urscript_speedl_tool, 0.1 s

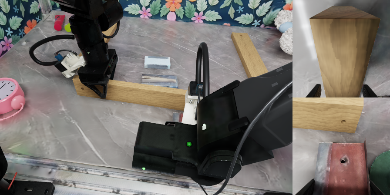R 102 385 251, 8 70 71, 100 -2 -9, 62. L -102 377 393, 11 99 -1, 18 -1 98, 56. Camera 419, 2 73 69, 100 -2 0

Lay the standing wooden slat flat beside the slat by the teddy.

speedl(in_tool([0.000, 0.003, 0.006, -0.04, 0.01, 0.02]), a=5) # right
rq_move(195) # right
speedl(in_tool([0.001, -0.005, -0.001, 0.00, 0.00, 0.00]), a=5) # left
rq_move(102) # left
